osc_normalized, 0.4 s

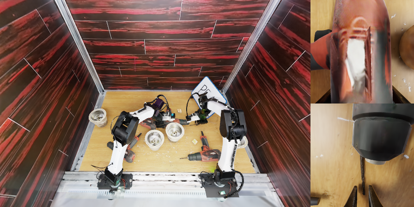R 381 -251 20, -3 16 -99, 99 14 0, 17. L 377 0 34, 8 -44 -89, -100 -1 -9, 67. Camera -134 62 897, 63 0 -78, 0 -100 -1

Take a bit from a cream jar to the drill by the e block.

[-0.026, -0.007, -0.052, -0.013, 0.035, -0.001, 0.64, 0.000, 0.000, 0.000, 0.000, 0.000, 0.000, 0.43]
